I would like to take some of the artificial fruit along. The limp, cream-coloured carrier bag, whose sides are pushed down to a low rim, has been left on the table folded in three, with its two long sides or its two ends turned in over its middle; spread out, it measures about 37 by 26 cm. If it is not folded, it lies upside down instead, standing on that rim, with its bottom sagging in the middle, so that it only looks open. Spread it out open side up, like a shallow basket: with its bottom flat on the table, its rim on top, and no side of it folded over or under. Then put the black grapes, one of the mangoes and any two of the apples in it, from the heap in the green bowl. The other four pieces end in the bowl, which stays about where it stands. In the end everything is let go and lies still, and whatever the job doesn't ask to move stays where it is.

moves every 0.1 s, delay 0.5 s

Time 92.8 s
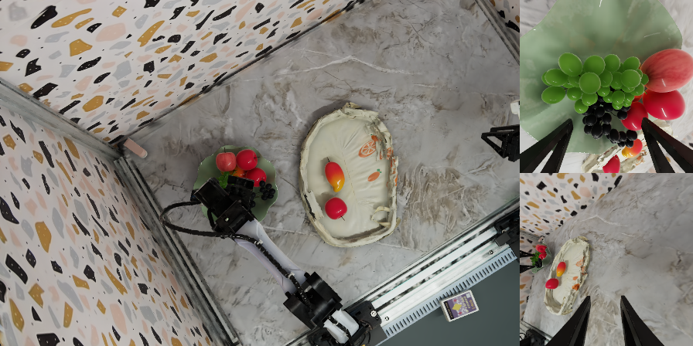C584 R643820309435564542576551540038 L486839271506595530520469593090

L501504503
L501503502
L501502502
L501502502
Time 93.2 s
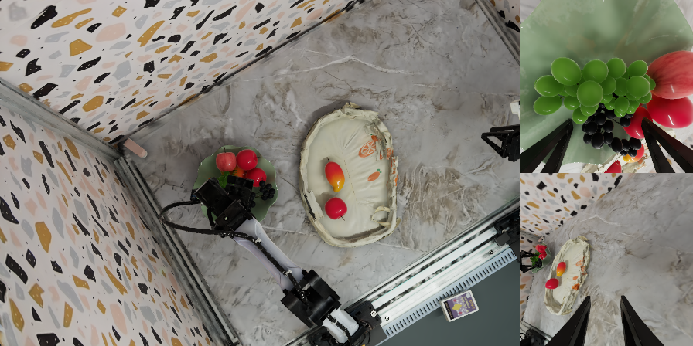C584 R643820309435564542576551540038 L486842271506595530519469593090

L502502502
L501501501
hold
hold
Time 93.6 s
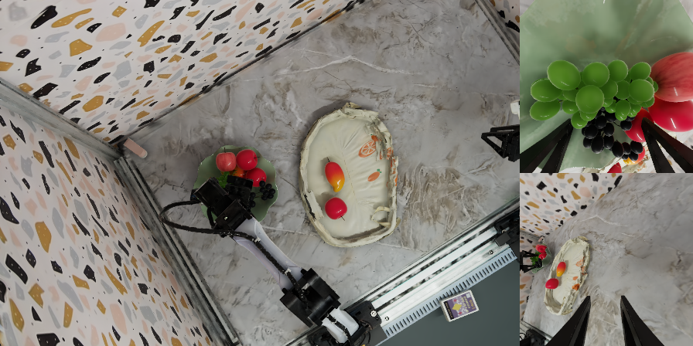C584 R643820309435564542576551540038 L485843272506595530519469593090

L499503501
L500505502
L500507502
L501508503
L502509503
L502508503
L502509503
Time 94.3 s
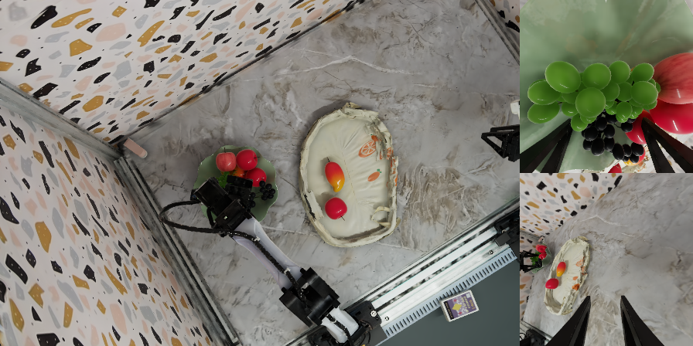C584 R643820309435564542576551540038 L485843272506595530519469593090

L501509503
L502508503
L502506501
L502504500
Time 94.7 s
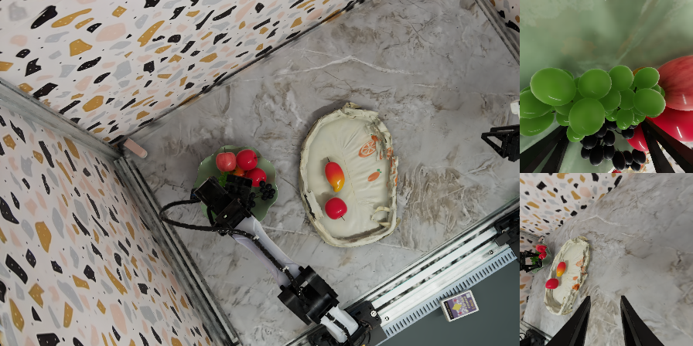C584 R643820309435564542576551540038 L485845273506595530519469593090

L501502500
hold
hold
hold
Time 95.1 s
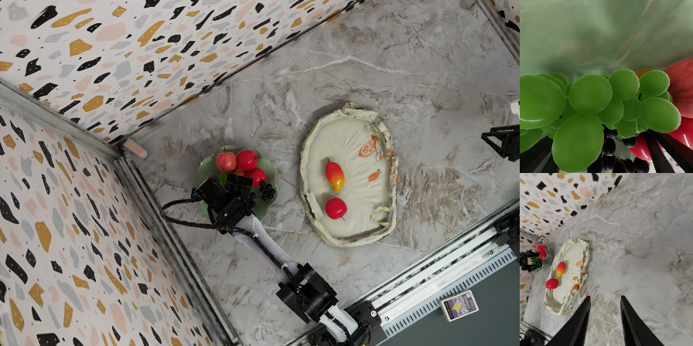C584 R643820309435564542576551540038 L485847274506595530519469593090

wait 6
L500500500501500500495
L500500500501500500495
L500499500501500500493
L500499499500500500493
L500499498500500500493
L501499498499500500493
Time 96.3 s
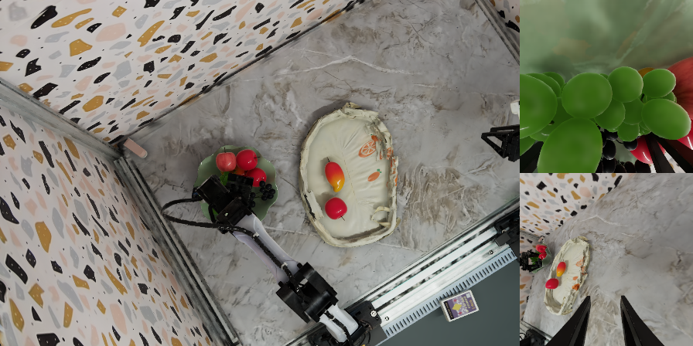C584 R643820309435564542576551540038 L486848274506595530519469593089

L501499497499500500493
L501499498499500500493
L501499498499500500493
L501499498499500500493
